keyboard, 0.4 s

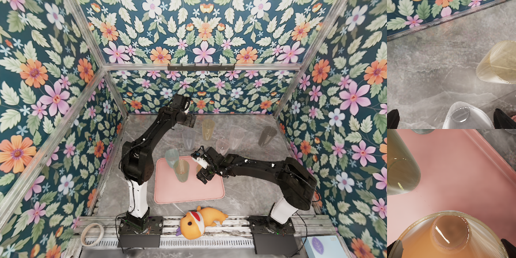R 55 810 367, -38 88 28, 59 1 80, 92. L -44 670 617, 23 77 59, 93 0 -37, 93. Camera 888, 0 78 63, 100 0 0

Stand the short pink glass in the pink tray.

R> d15 r29 s10 L> d24 f9 s14 e3
